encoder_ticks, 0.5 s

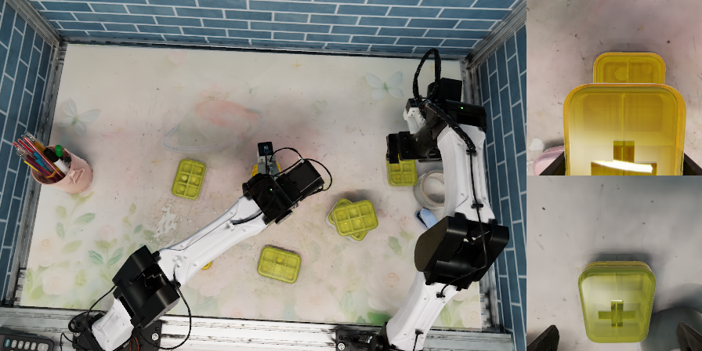R joints -8 133 120 -77 1 -13, 447 -369 65, -1 0 -100, 8 -100 0, 88. L joints -50 130 113 -63 -17 -59, 344 -31 71, 32 8 -94, 18 -98 -2, 70. Camera 174 -27 948, 23 1 -97, 5 -100 0
1961,3567,3408,1176,2059,1905,88,1483,3531,3332,1327,1857,1378,70

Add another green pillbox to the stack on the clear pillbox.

1959,3552,3315,1253,2059,1906,89,1502,3581,3378,1337,1866,1402,67
